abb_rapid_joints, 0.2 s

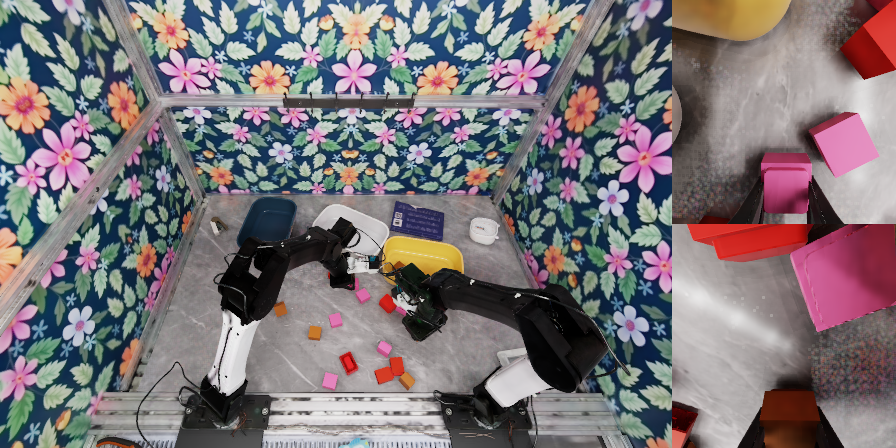R joints 35 86 45 -49 0 2, 186 -178 25, -2 -1 -100, 54 -84 0, 31. L joints -34 122 86 -40 19 50, 342 3 26, 0 -39 -92, -100 -3 1, 31. Camera -152 50 875, 65 0 -76, 0 -100 0
T_ROB_R: MoveAbsJ [35.4,86.5,45.2,-48.7,-0.3,2.0], vmax, fine, tool0;
T_ROB_R: g_MoveTo 30.7;
T_ROB_L: MoveAbsJ [-33.8,121.8,86.5,-39.6,18.9,50.4], vmax, fine, tool0;
T_ROB_L: g_MoveTo 30.8;

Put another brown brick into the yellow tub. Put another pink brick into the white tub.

T_ROB_R: MoveAbsJ [31.6,82.3,56.7,-62.1,0.2,-2.0], vmax, fine, tool0;
T_ROB_R: g_MoveTo 0.0;
T_ROB_L: MoveAbsJ [-33.4,117.8,93.3,-46.7,17.8,43.6], vmax, fine, tool0;
T_ROB_L: g_MoveTo 0.0;
